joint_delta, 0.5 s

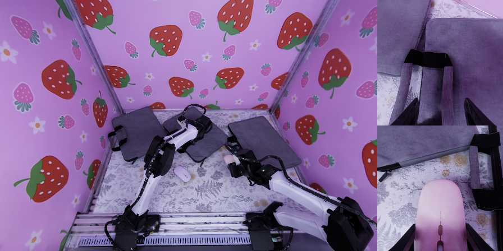R joints 33 61 31 -23 9 10, 249 -175 96, 57 19 -80, 34 -94 2, 58. L joints -38 133 111 -54 -43 -70, 462 91 94, 55 43 -71, 61 -79 -1, 57. Camera -123 63 879, 64 0 -77, -1 -100 -1

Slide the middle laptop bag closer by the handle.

R320535498649345340494 L499504501496502502501
